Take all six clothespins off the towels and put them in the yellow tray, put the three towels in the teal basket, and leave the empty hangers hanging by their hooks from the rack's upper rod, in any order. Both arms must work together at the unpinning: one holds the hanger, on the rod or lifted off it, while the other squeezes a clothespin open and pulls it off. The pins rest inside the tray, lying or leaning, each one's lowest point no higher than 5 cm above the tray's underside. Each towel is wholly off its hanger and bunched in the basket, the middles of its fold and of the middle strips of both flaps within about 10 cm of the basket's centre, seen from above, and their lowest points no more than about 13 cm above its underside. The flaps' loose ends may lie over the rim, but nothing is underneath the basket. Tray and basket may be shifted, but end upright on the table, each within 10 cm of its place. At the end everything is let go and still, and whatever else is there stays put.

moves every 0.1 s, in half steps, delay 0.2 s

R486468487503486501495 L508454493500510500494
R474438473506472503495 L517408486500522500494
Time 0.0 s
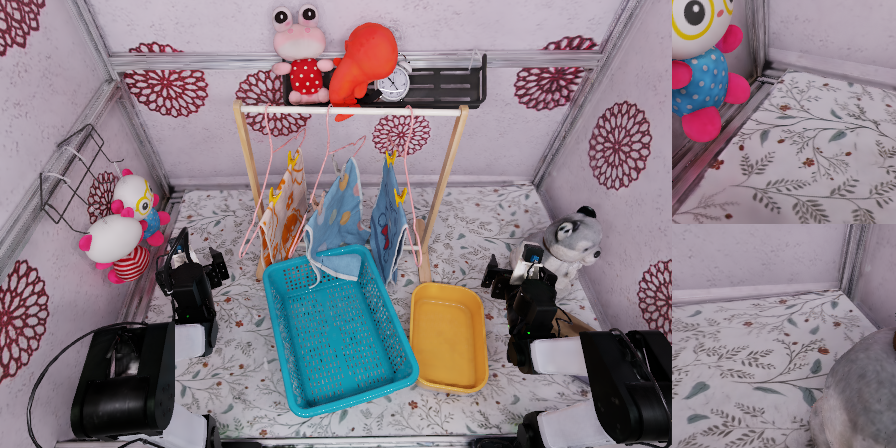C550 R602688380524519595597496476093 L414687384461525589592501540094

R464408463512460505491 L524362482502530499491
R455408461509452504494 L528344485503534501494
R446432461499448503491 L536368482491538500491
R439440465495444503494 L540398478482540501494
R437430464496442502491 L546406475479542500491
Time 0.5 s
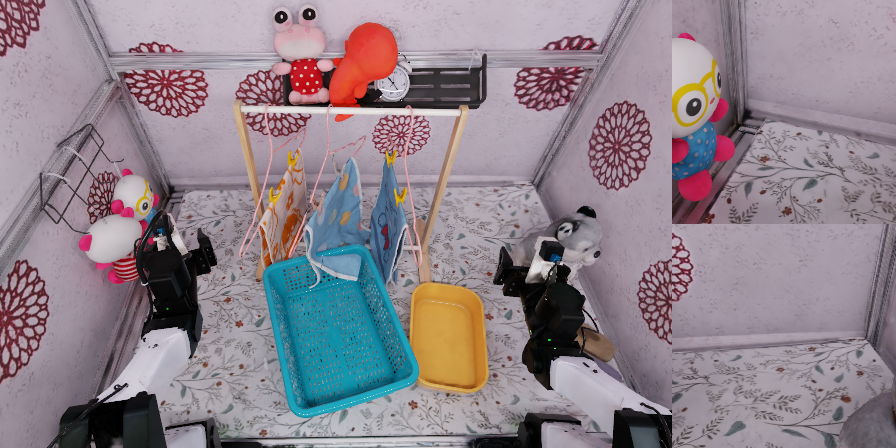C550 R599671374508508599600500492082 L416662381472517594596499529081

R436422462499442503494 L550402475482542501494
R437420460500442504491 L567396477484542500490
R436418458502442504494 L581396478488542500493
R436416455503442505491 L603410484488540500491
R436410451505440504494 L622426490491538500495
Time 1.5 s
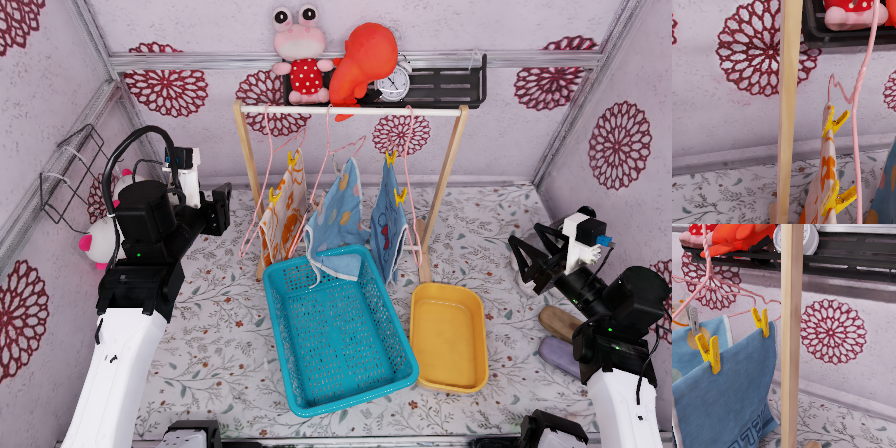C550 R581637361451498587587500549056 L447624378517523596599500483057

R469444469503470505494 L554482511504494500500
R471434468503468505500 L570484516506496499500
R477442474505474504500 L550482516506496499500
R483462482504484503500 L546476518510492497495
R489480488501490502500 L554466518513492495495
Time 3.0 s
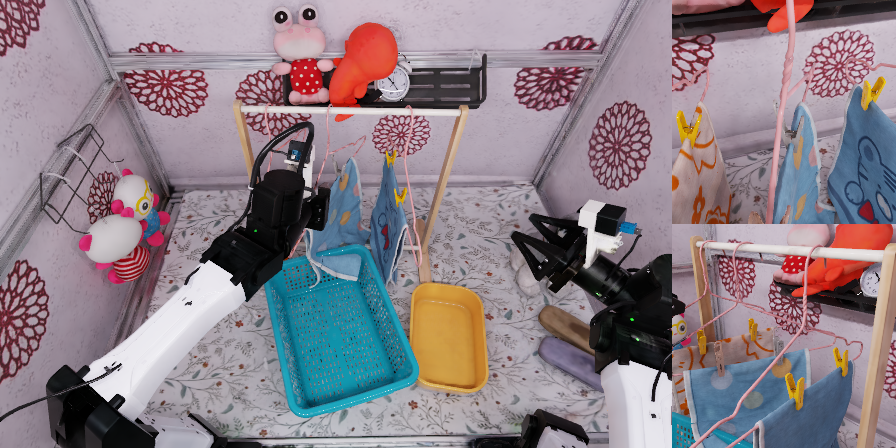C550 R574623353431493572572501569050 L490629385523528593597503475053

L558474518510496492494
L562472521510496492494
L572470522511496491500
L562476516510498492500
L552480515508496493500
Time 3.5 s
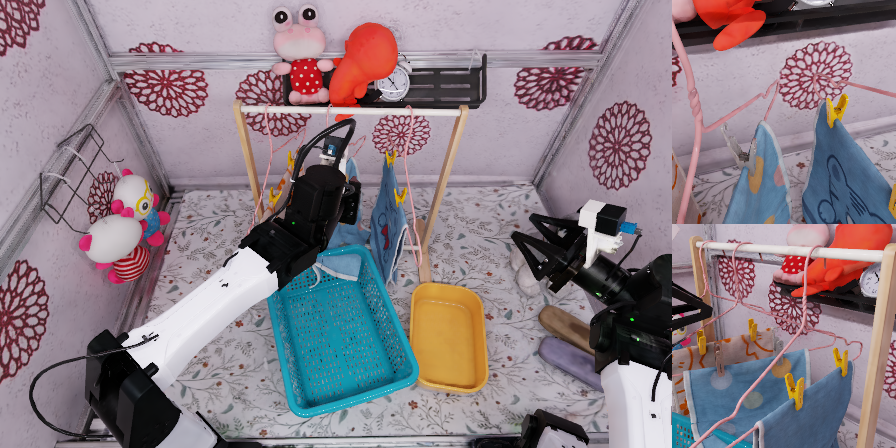C550 R574623353431493572572501569050 L504629388525527593596503473048

L540474514510496492500
L540472514509496491500
L538478511507496492500
L531478510508496493500
L525480509506496494500
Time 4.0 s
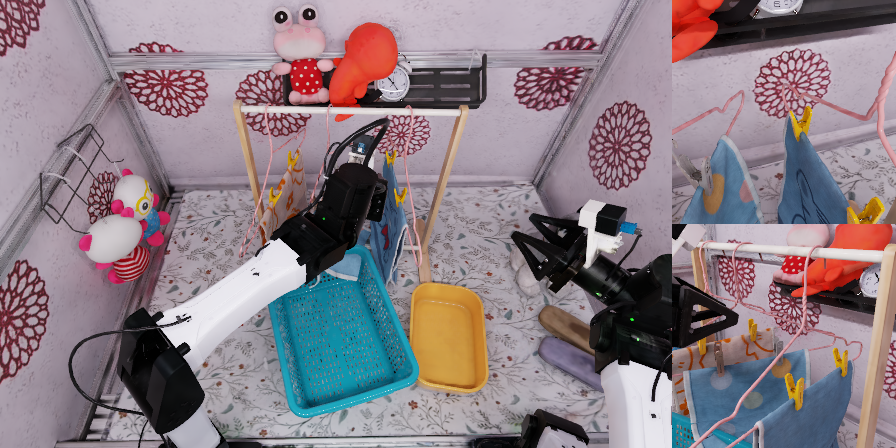C550 R574623353431493572572501569050 L515630390526525593596503472047

L520480507506496494500
L520480507506498494500
L520482507506498494500
L522484506506498494500
L519484505506498494500
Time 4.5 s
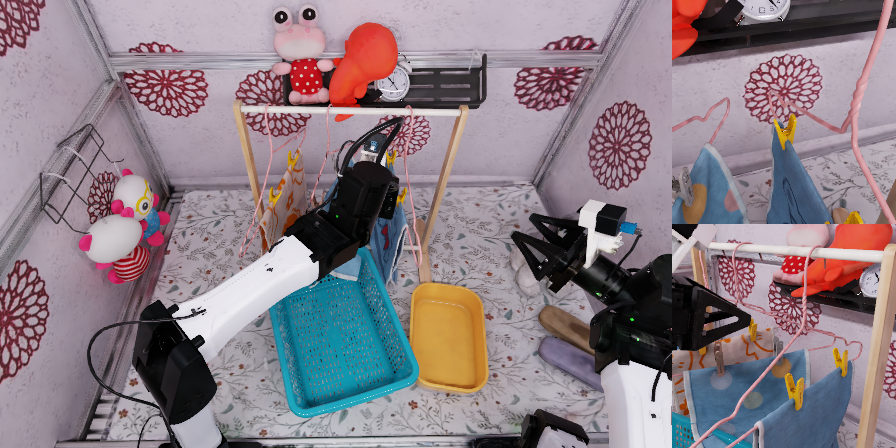C550 R574623353431493572572501569050 L519629391526524593596502472047

L514482504506498494500
L507478505506496494500
L505476504505496493500
L505478504505496493500
L505482504504498495500
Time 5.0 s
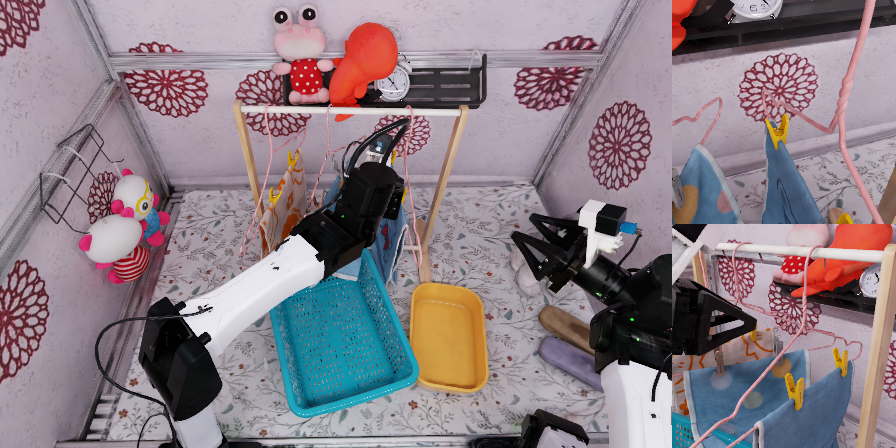C550 R574623353431493572572501569050 L521630392527524593596503472047

L504488503
L504492503
L503494501
L501496502
hold
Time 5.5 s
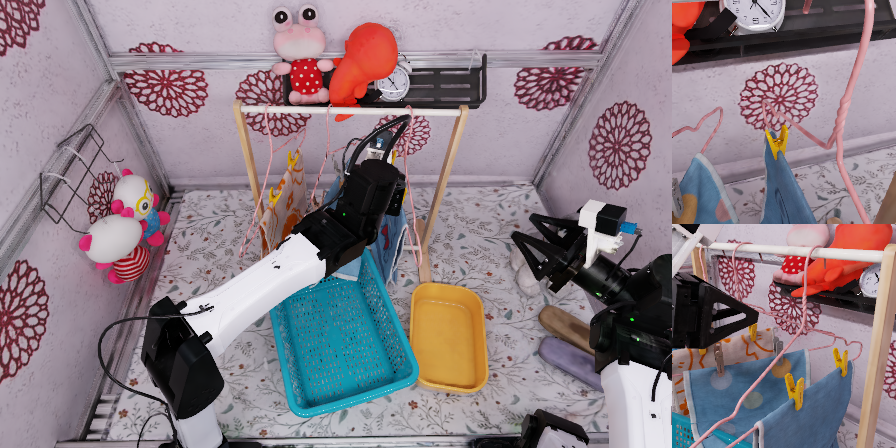C550 R574623353431493572572501569050 L522628392526522594596501473047

hold
hold
hold
L517508514500492500500
L534516529500484500500
L547526540500476500494
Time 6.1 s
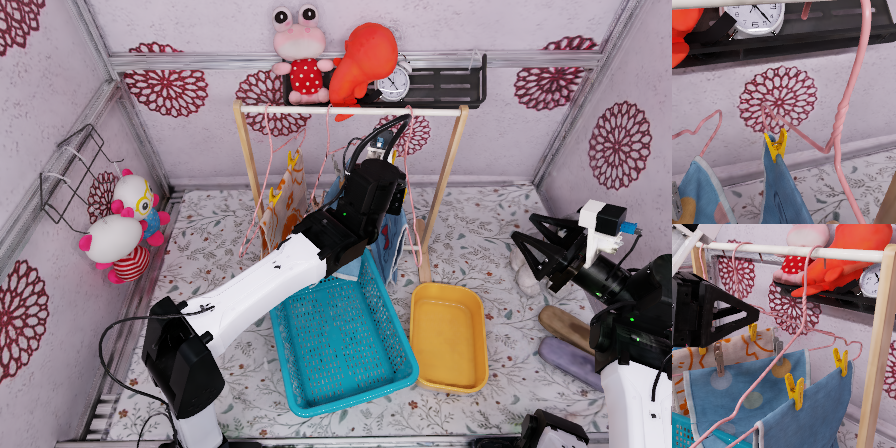C550 R574623353431493572572501569050 L522627392526522594596501473047

L548538542496474502494
L533538543496474505500
L518532540496476505500
L502524529496482505500
L496522523496486505500
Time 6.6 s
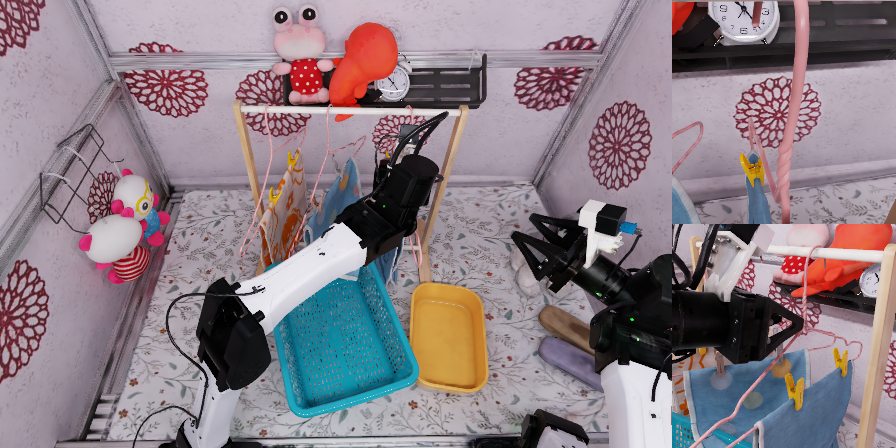C550 R574623353431493572572501569050 L533630401515519597599499484042

L494522522494490506500
L496522525494494506500
L496526518493496508500
L492528518493496508500
L490528519493498508500
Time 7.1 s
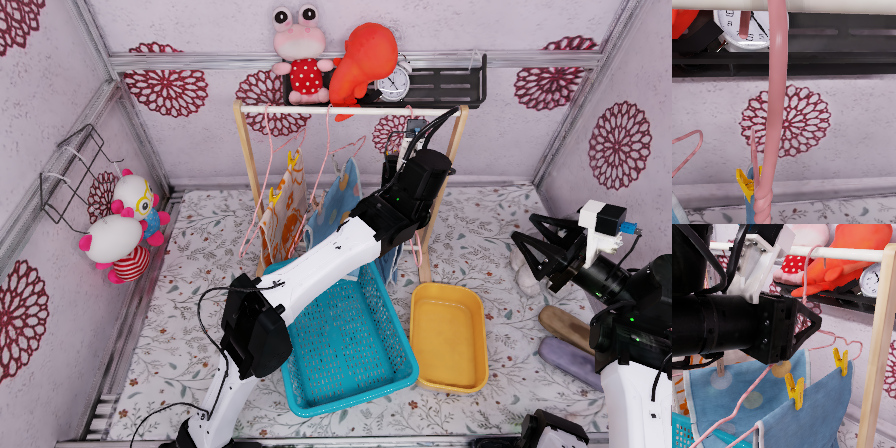C550 R574623353431493572572501569050 L536631406510518598600498490042

L489524522495498507500
L490524524495498507500
L493524524494498506500
L495522519493500508460
L495522512493500508460
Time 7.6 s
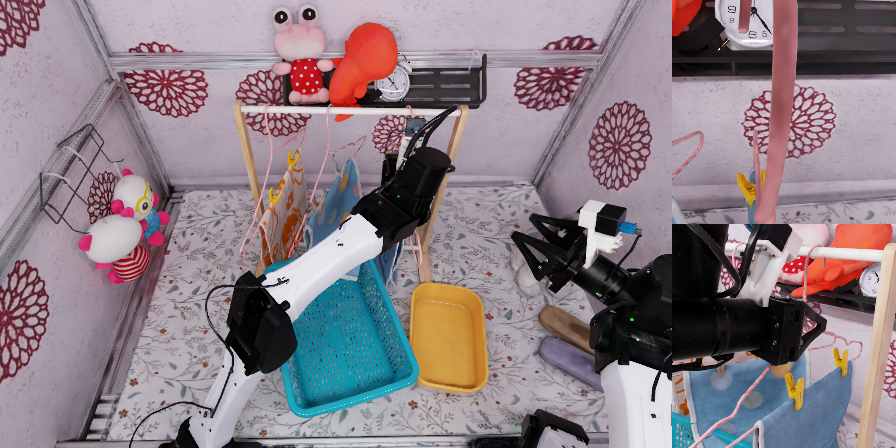C550 R574624354431493572572501569050 L535632409508518598600498492042

L494522506493502508481
L496526505493502508500
L496524505493502508500
L496526505493502508500
L496524505493502508497
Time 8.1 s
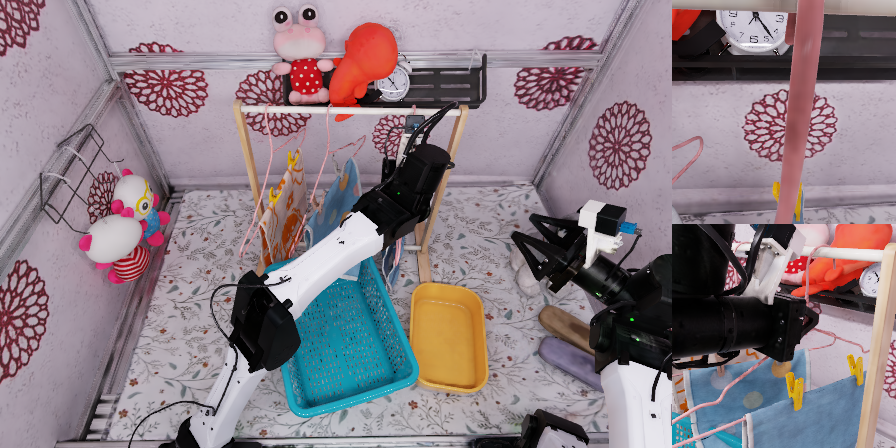C550 R574624354431493572572501569050 L535632410508518598600497492004

L494524506493500508497
L495524503493500508497
L495524503493500508497
L495524503492500507497
L495524503492500507497
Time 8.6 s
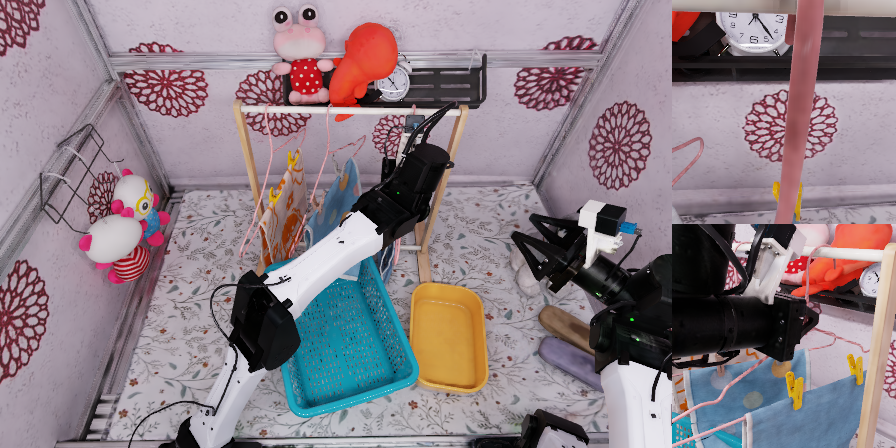C550 R574624354431493572572501569050 L535632410508518598600498492004

L496522502494500506497
L496522500494500506497
L496522500494500506497
L496522500494500506497
L496520502494498506497
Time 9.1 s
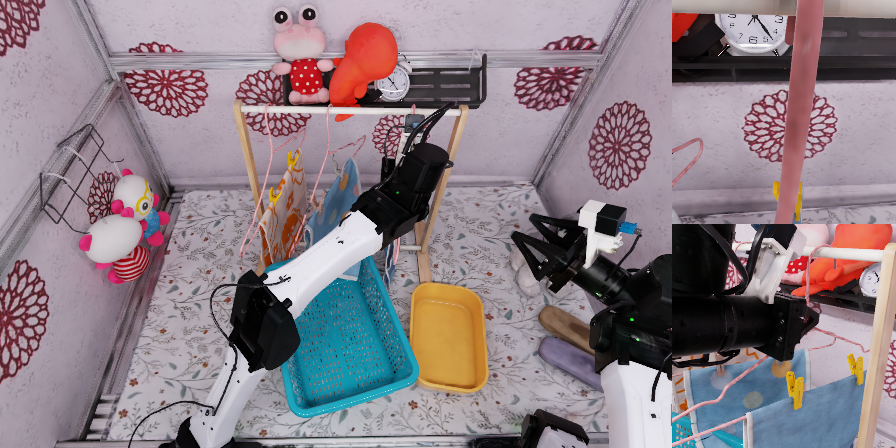C550 R574624354431493572572501569050 L535632411509518598600498492004

L496520502496498505497
L496520502496498505497
L498518501496498505497
L498520501496498505497
L498518501496498505497
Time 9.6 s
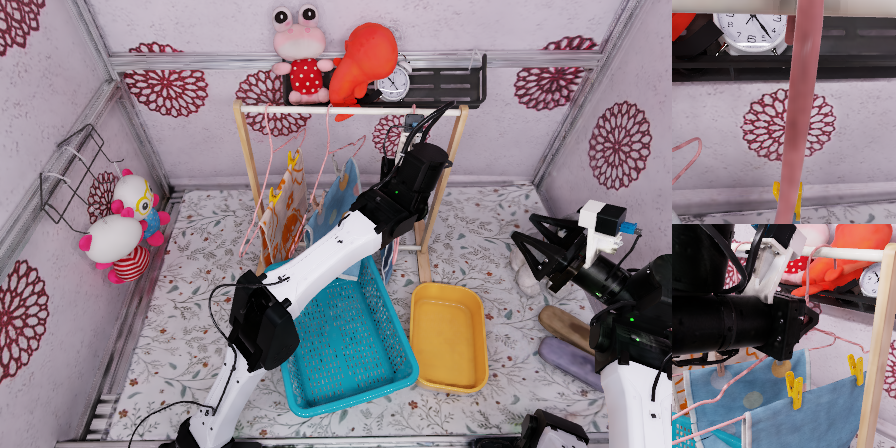C550 R574624354431493572572501569050 L535632410509519598600498491004

L498520501496498505497
L498518501496498505497
L498520501496498505497
L498520501496498505497
L498520501496498505514
L498518501496498505513
L500516500497498504510
L511482499508500493500
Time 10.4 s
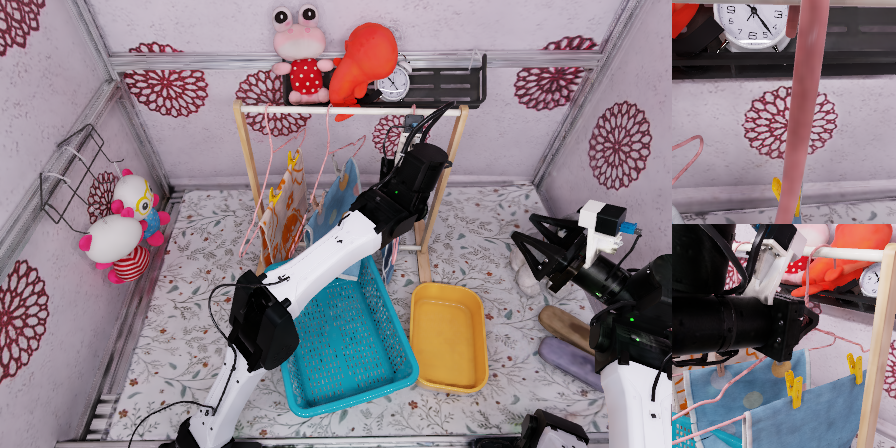C550 R574624354431493572572501569050 L534634411508522597600501491011

L517474498510502490500
L517460498513502486500
L513440495515502482500
L510432497517502481500
L508434498517500481500
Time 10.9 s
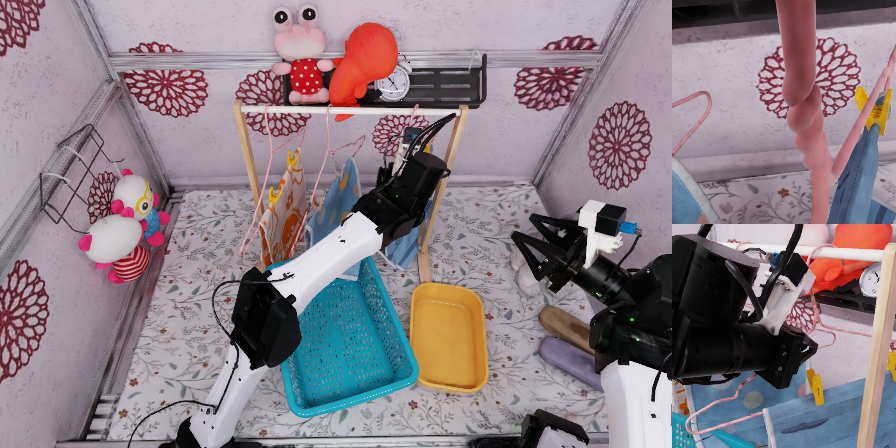C550 R574624354431493572572501569050 L533643411505529596599508492016

L505438497515500482500
L503446496513500486500
L498462496509500491500
L494474497504500495500
L494480497
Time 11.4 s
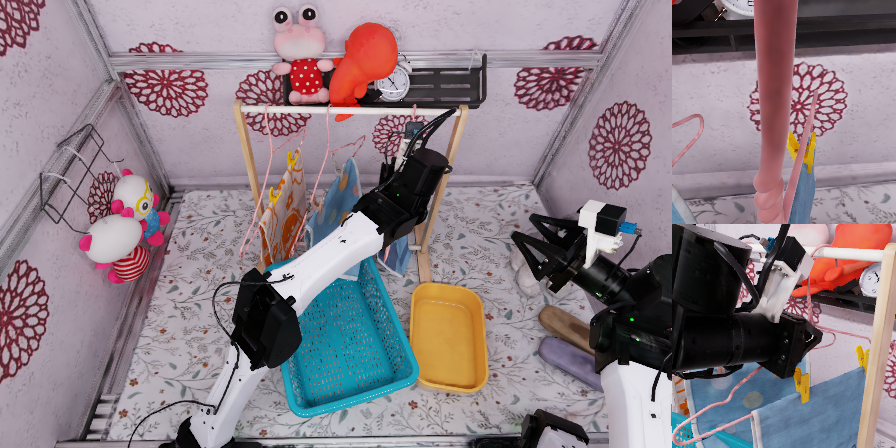C550 R574624354431493572572501569050 L535638412507523597600503492016

L493484495
L494486497
L495492498
hold
L500508500
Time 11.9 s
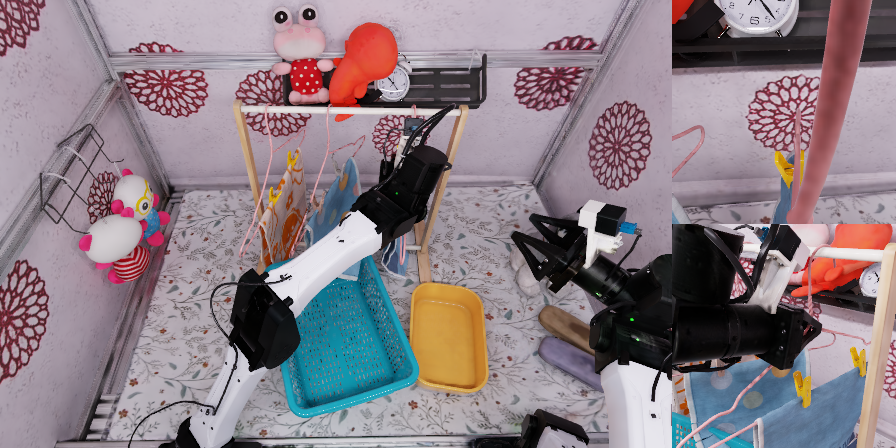C550 R574624354431493572572501569050 L534635411508521597600500492016

L500508500
L500508500
L500508500
L500508500
L500508500
